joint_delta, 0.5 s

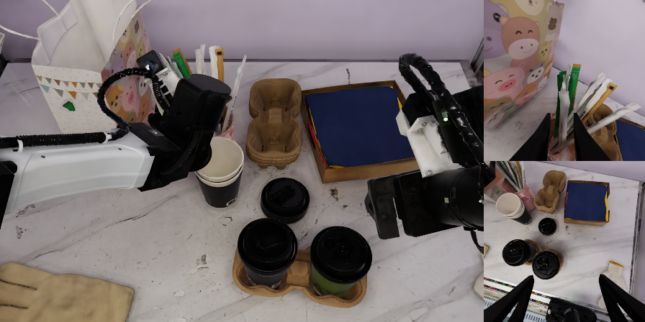R joints 22 53 66 -69 4 6, 206 -228 250, 55 15 -82, 26 -96 0, 93. L joints -40 107 69 5 -47 -47, 447 83 176, 91 18 -37, 32 -88 35, 27. Camera -104 -30 722, 61 2 -79, 2 -100 -1

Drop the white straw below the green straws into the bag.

R500500500500500500501 L522525515536530525499
